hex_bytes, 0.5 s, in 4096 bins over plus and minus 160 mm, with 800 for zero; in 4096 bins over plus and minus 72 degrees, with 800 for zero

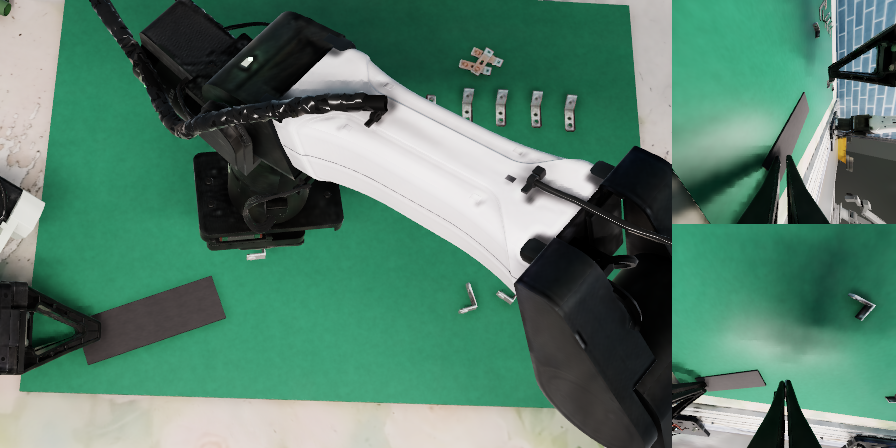R 0 803 267, -4 100 -6, 99 4 13, 1. L -142 835 192, 85 52 12, 53 -83 -17, 6. Camera 854, 7 94 32, 100 -7 0

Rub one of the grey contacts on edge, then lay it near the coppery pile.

AD4D908087C08148C2FFF8038077FE7FC7FE801EC0
